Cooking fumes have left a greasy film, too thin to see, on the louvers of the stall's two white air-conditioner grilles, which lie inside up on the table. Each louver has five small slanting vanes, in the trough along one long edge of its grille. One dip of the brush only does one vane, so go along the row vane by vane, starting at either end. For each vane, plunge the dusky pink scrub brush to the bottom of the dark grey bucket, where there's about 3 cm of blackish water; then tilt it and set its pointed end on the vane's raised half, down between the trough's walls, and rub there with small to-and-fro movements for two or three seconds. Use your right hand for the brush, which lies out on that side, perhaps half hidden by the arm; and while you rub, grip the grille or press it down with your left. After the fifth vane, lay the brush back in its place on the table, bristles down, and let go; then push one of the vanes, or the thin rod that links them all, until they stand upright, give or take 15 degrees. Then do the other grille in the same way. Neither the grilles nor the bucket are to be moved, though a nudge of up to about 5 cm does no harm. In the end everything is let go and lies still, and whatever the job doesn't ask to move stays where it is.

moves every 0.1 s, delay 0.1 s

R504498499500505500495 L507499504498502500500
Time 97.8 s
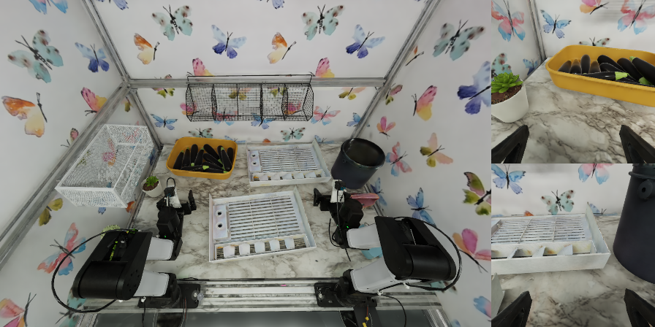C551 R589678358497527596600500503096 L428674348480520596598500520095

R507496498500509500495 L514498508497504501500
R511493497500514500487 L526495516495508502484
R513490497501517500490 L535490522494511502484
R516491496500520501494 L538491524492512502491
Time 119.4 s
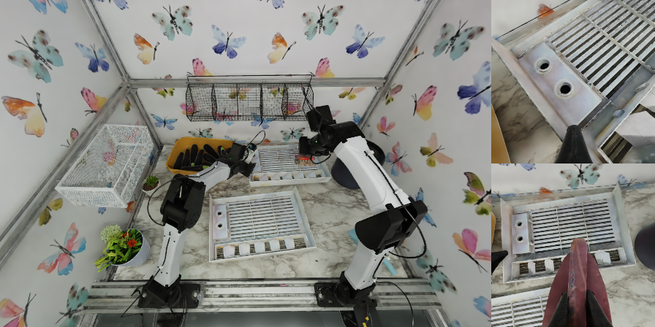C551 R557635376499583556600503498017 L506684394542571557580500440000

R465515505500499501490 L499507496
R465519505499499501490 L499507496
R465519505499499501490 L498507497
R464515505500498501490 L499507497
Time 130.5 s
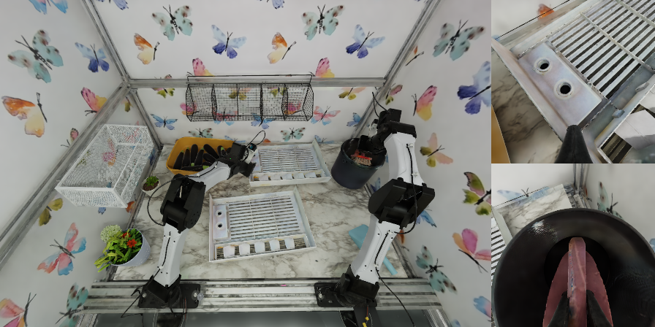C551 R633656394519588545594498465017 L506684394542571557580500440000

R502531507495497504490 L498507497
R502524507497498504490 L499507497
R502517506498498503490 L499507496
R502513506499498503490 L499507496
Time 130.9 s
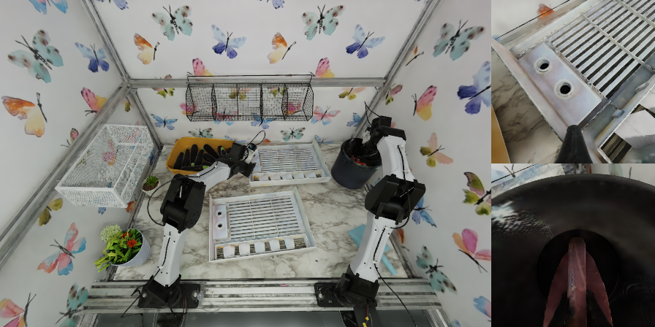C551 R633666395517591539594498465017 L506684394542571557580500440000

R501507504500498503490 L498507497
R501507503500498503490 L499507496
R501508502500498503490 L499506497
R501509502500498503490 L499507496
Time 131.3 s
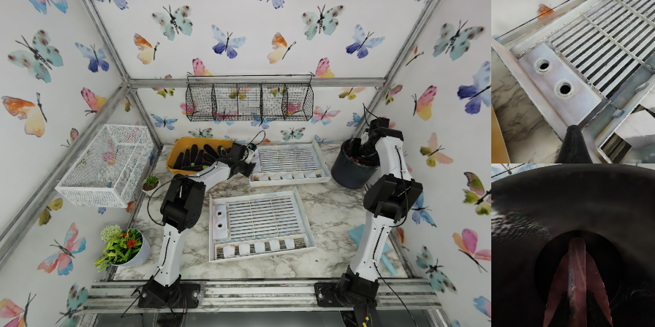C551 R633668397517591538594497465017 L506684394542571557580500440000

R500509502499498503490 L498507497
R500508501499498503490 L498507497
R499502499500497503490 L498507497
R498497498500497502490 L499507496
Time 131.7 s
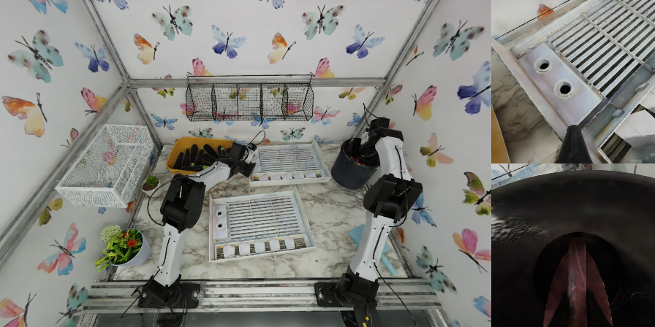C551 R634668397517591539594498465017 L506684394542571557580500440000

R498497498500497502490 L499507496
R498497498500498503490 L499507496
R499497498500498503490 L498507497
R499497498500498503490 L498507497
R499497498500498502490 L498507497
R498497498500498502490 L499507496
R499498499500498502490 L499507496
R499497499 L499507496
L498507497
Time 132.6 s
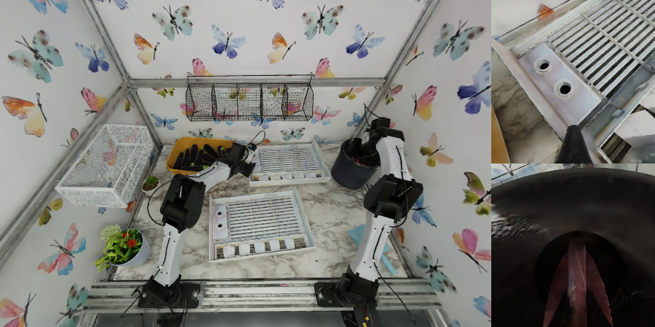C551 R634668397515591539594499466017 L506684394542571557580500440000

L498507497
R499503500 L498507497
R499503500 L499507496
R500503500 L499507496
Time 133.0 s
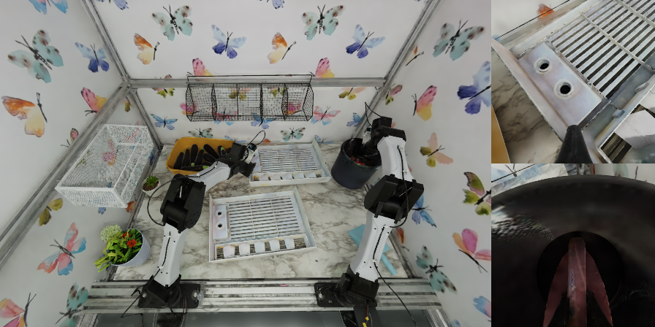C551 R633667396514591539594500467017 L506684394542571557580500440000

R500503501 L499507496
R499495499501500500490 L498507497
R499487497503500499490 L498507497
R498467494506500498490 L498507497
R496448490509500497490 L499507496
R495421486514500495490 L499507496
R496428487513500495490 L499507496
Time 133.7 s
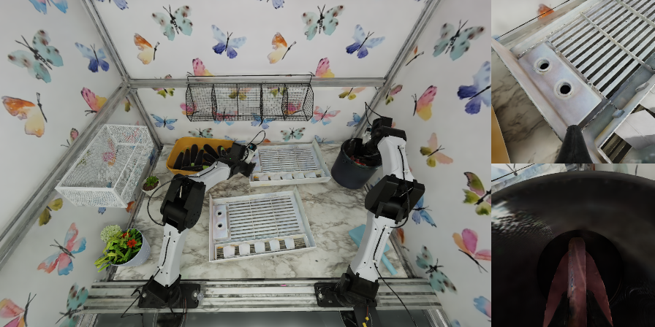C551 R633662395515590542594500467017 L506684394542571557580500440000

R495423485515500495490 L498507497
R493426483515500494490 L498507497
R491424480517500494490 L498507497
R483427481516499494490 L499507496
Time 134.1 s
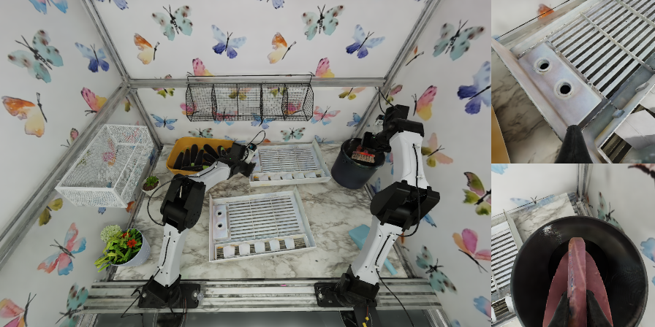C551 R632644392518583552594500467017 L506684394542571557580500440000

R477429484517499493490 L499507496
R468442489514499494490 L499507496
R459457491511498495490 L498507497
R456471494507499497490 L498507497
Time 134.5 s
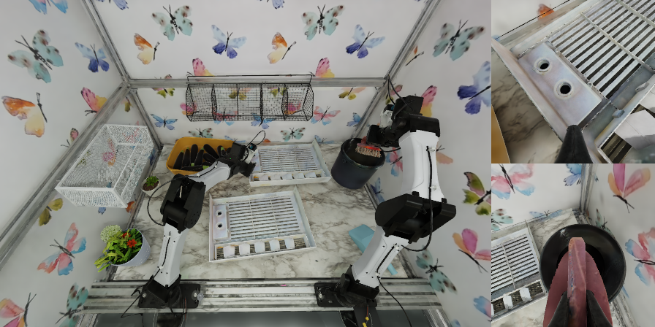C551 R623626386519576562596499471017 L506684394542571557580500440000

R457479494505500498490 L498507497
R460480493505502498490 L499507496
R460483490504503499490 L499507496
R460483488504503499490 L499507496
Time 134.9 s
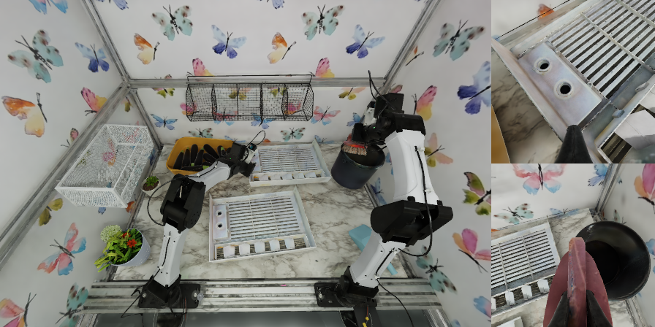C551 R607625385517577562597498476017 L506684394542571557580500440000

R461483488504503499490 L498507497
R462488489503503498490 L498507497
R463492489502503498490 L498507497
R463496489502503498490 L499507496
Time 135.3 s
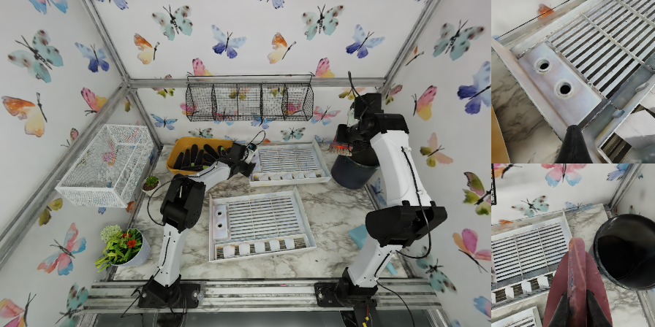C551 R593625383515577562598497480017 L506684394542571557580500440000

R465500489501502499490 L499507496
R466503490502502499490 L499507496
R468503491502502499490 L498507497
R468504492503502498490 L498507497
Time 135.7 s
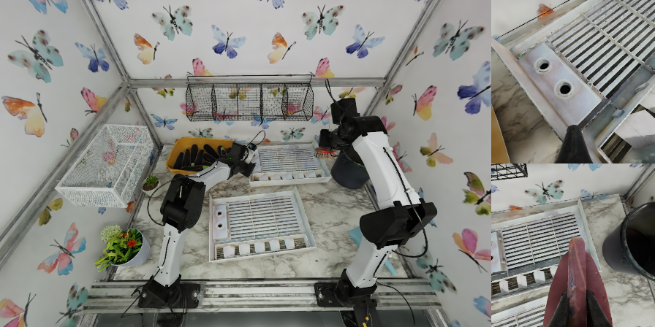C551 R579631381513581558599496484017 L506684394542571557580500440000

R467502495504501499490 L498507497
R468504496503501499490 L499507496
R468505498503501499490 L499507496
R468508500503501499490 L499507496
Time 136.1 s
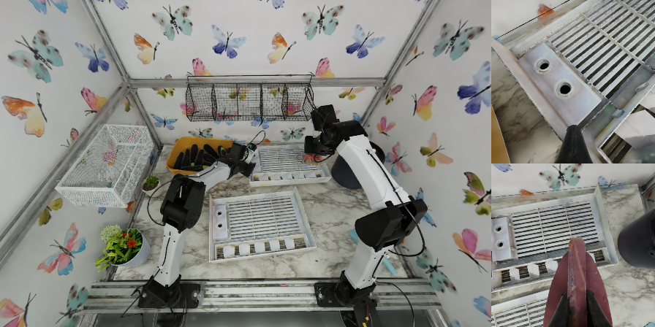C551 R565635378510583556599495490017 L506684394542571557580500440000

R466515501501501498490 L498507497
R465522502500501498490 L498507497
R465525502499501498490 L498507497
R465523502499501498490 L499507496
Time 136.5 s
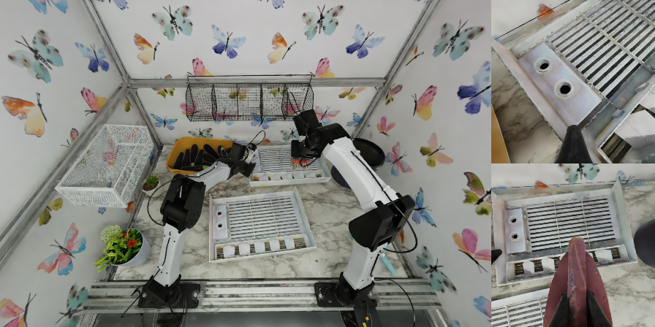C551 R552641376507584553600494496017 L506684394542571557580500440000

R467520501500501498490 L499507496
R470517502501501498490 L499507496
R478509503503502499490 L498507497
R486506505504503499490 L498507497
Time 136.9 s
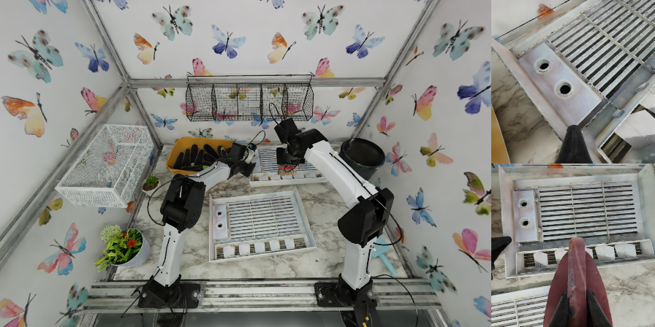C551 R542649375506587549600493500017 L506684394542571557580500440000

R492505506505504499490 L498507497
R494507506504504498490 L499507496
R495510505504503498490 L499507496
R495513503502503498490 L499507496
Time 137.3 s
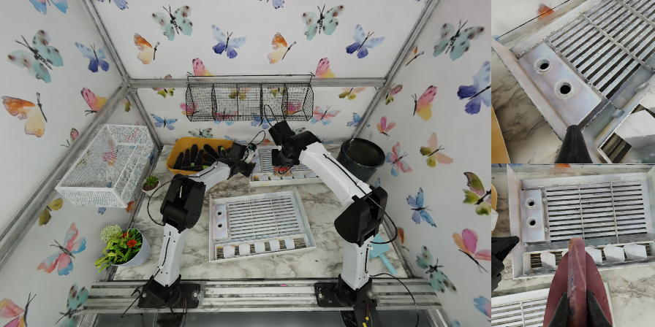C551 R537651375504586550600494501017 L506684394542571557580500440000

R497512502502503497490 L498507497
R499510503503503498490 L498507497
R500510503503503498490 L498507496
R502510503503503498490 L499507496
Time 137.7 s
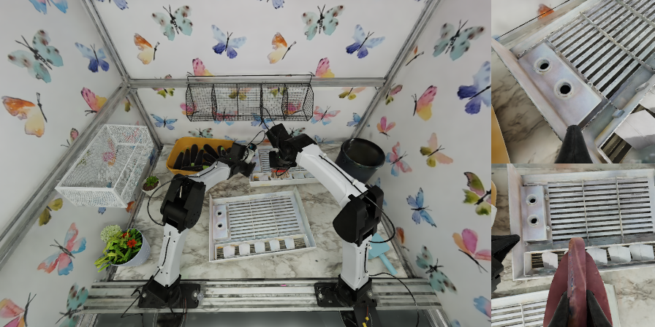C551 R536655375505587549600494501017 L506684394542571557580500440000

R502506503503503498490 L499507496
R502502503504503498490 L499507497
R502500502504503498490 L498507497
R502500502503503498490 L498507497
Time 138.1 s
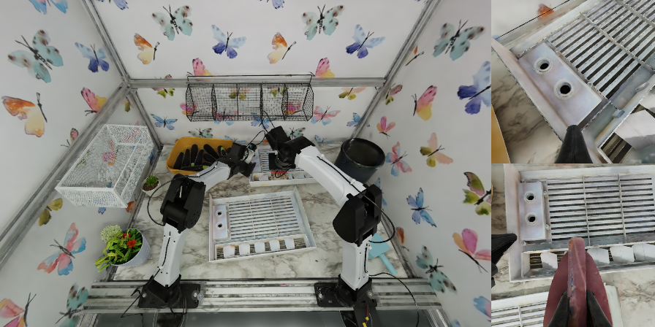C551 R536657375505587549600494501017 L506684394542571557580500440000

R503499501503503498490 L499507497
R503498501503503498490 L499507496
R503498501503503498490 L499507496
R503498501503503498490 L498507497
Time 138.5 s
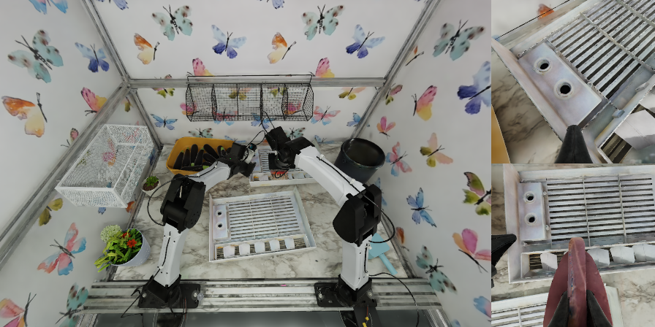C551 R536658376506587550600493500017 L506684394542571557580500440000

R502497500502503499490 L498507497
R502496500 L498507497
R501496500 L499507496
R501496500 L499507496
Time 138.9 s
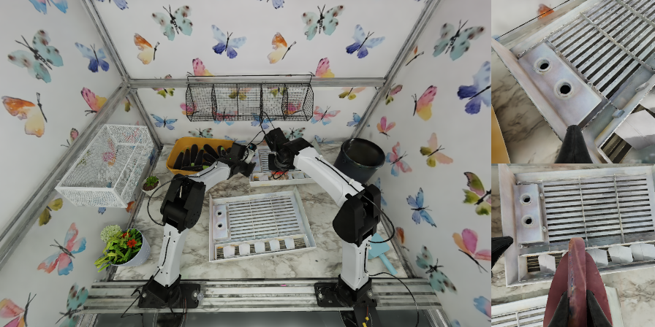C551 R536658376508586551600492498017 L506684394542571557580500440000

R500497500 L499506496
R500497500 L499507497
R500497500 L498507497
R500501500 L498507497
R501505500500499501490 L499507497
R501508500 L499507496
R502509500 L499507496
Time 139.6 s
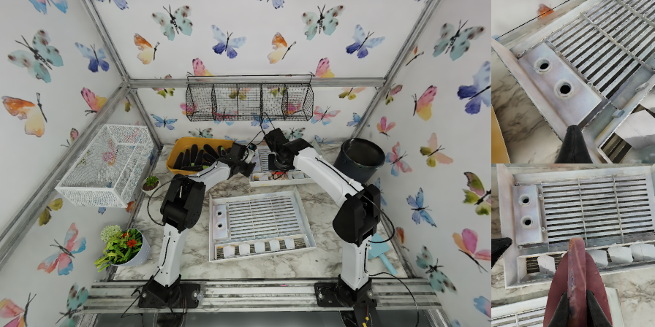C551 R536660376508586550600492498017 L506684394542571557580500440000

R502504500500498502490 L498506497
R502504501 L498507496
R501503500 L499507496
R500502499 L499507496
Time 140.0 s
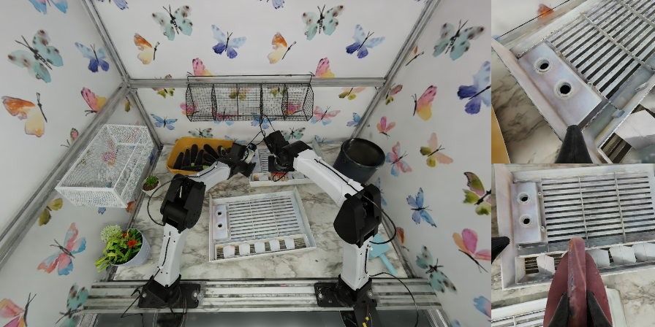C551 R536661376508585551600492498017 L506684394542571557580500440000

R502505504 L499507496
R503508509 L498507497
R505506502 L498507497
R506504495 L498507497
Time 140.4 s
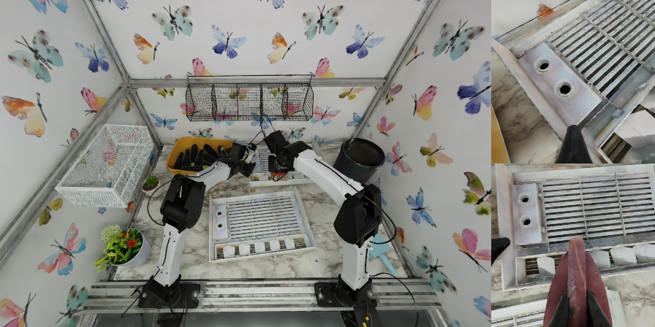C551 R537661377507585552600493498017 L506684394542571557580500440000

R508503487 L499507496
R510502481497498500490 L499507496
R507503489496498499490 L499507496
R502506499496498499490 L498507497
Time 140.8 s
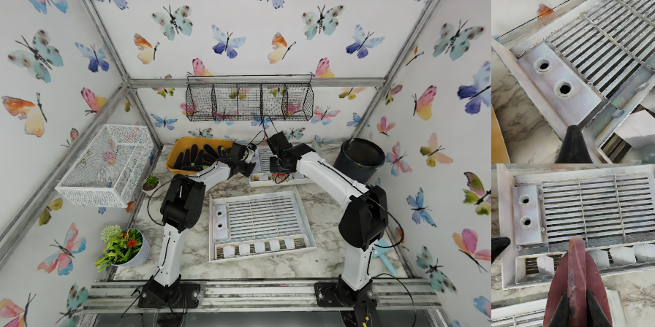C551 R538660375506584553600495498017 L506684394542571557580500440000

R498509509496498499490 L498507497
R496510516496498499490 L498507497
R498509508497498499490 L499507496
R503509496496498499490 L498507497
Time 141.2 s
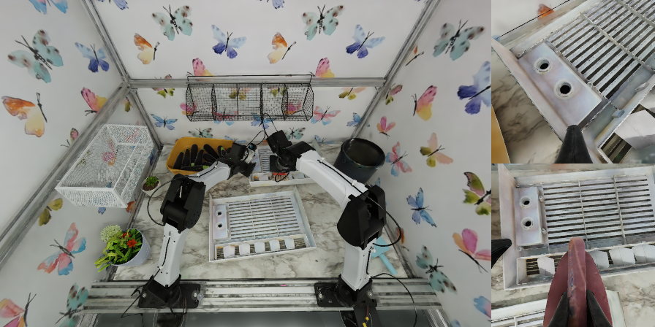C551 R537660377506584553600495498017 L506684394542571557580500440000

R507506484496498499490 L498507497
R509503480497498499490 L498507497
R507504487496498499490 L499507496
R504506498495499499490 L499507496
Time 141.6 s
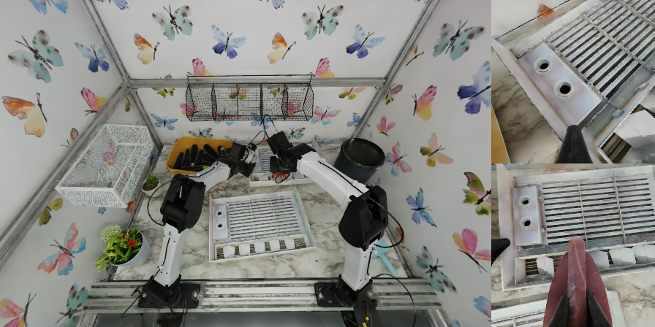C551 R538660374506584553600495498017 L506684394542571557580500440000

R499509509496499499490 L499507496
R495510516496498499490 L498507497
R497510507497498499490 L498507497
R503509495496498499490 L498507497
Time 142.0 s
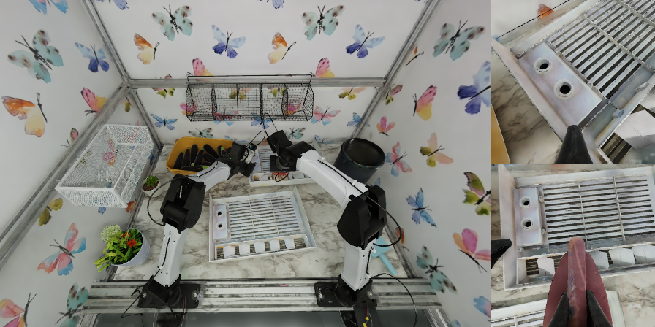C551 R537660377506584553600495498017 L506684394542571557580500440000

R507506484496498499490 L499507496
R509502480497498499490 L499507496
R506503488496498499490 L499507496
R504506499496499498490 L499507497
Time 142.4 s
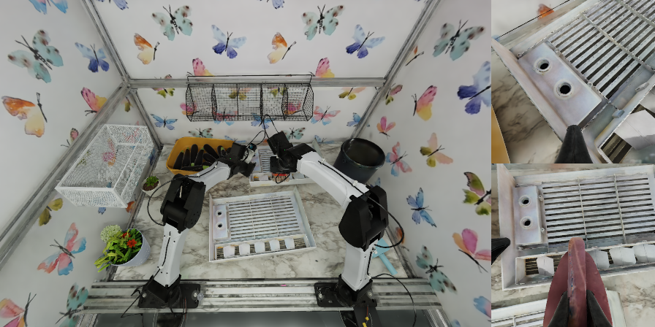C551 R538660374505584553600495498017 L506684394542571557580500440000

R499509509496499499490 L499507497
R496510516496499499490 L498507497
R498510508497498499490 L498507497
R503509495496498499490 L498507497
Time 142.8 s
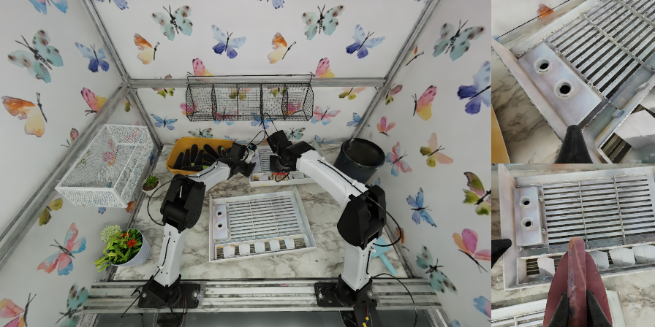C551 R537660377505585553600495498017 L506684394542571557580500440000

R504498491496498499490 L499507496
R503485493497498499490 L499507496
R506466495497499499490 L499507496
R509449498499500500490 L498507497
